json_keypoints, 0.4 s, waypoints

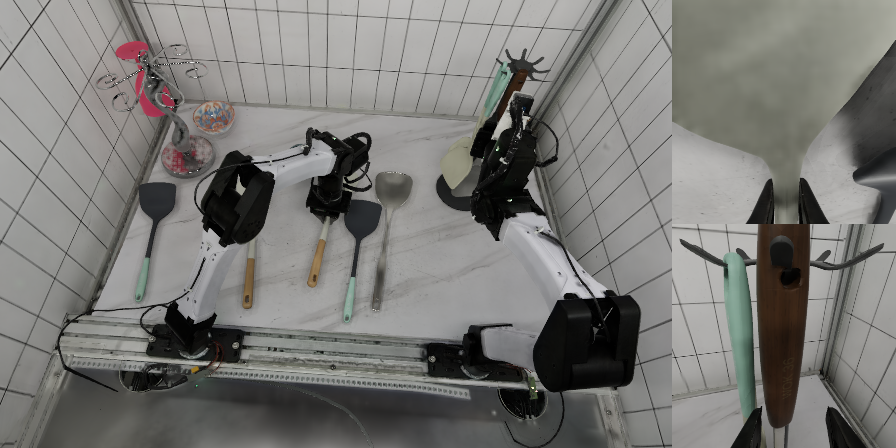R 412 -315 313, 96 -28 -4, -28 -96 4, 40. L 324 39 28, -6 3 -100, -14 -99 -2, 15. Camera -190 8 867, 51 1 -86, 6 -100 3
{"right": {"points": [297.1, -281.4, 318.6, 420.5, -286.2, 311.9, 403.8, -343.7, 314.6]}, "left": {"points": [332.0, 35.4, 148.0, 322.1, 21.4, 28.0, 326.8, 55.9, 28.6]}}

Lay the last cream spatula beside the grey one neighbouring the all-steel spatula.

{"right": {"points": [316.5, -291.8, 326.6, 440.1, -289.3, 325.1, 427.1, -347.2, 326.5]}, "left": {"points": [334.8, 34.4, 135.6, 324.8, 8.1, 15.6, 332.1, 63.9, 16.0]}}
